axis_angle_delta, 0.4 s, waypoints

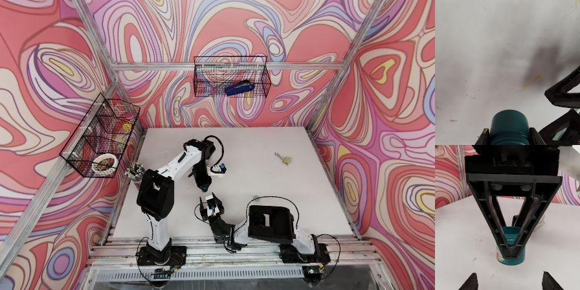R 219 114 89, 94 34 -1, 34 -94 1, 59. L 265 131 105, -23 -7 -97, -91 -33 24, 32. Camera -124 67 892, 64 -1 -77, -1 -100 0

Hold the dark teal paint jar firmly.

right position: 4.0 1.3 -0.4; rotation: -0.90 -0.06 0.42 0.6; gripper: 6.0
left gripper: 2.0
